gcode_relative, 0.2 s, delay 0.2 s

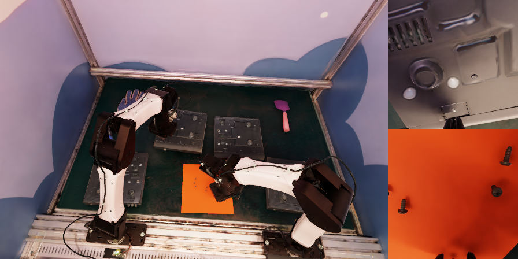R 156 -69 21, -3 -2 -100, 45 -89 0, 19. L 375 185 60, -4 1 -100, -30 -95 0, 4. Camera -92 43 851, 55 2 -84, 6 -100 2

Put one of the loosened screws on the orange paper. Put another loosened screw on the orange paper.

T1 G91 G1 X0.6 Y-4.3 Z9.9 A0.0 B0.0 C-2.2 S19.8
T2 G91 G1 X-12.6 Y-15.7 Z1.4 A0.0 B0.2 C-0.3 S0.0
